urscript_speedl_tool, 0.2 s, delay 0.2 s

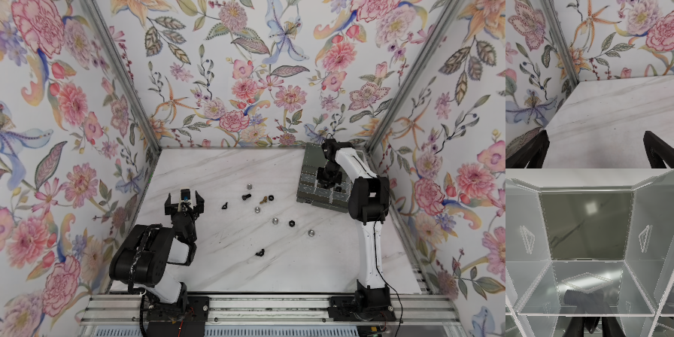R 328 848 601, 1 100 0, 96 -1 -29, 17. L -272 747 488, -29 5 96, 94 23 27, 95. Camera 890, 0 77 64, 100 0 0

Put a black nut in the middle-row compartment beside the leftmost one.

speedl(in_tool([-0.001, 0.000, -0.002, 0.00, 0.00, 0.00]), a=5) # right
rq_move(255) # right
speedl(in_tool([0.000, 0.000, 0.000, 0.00, 0.00, 0.00]), a=5) # left
rq_move(0) # left
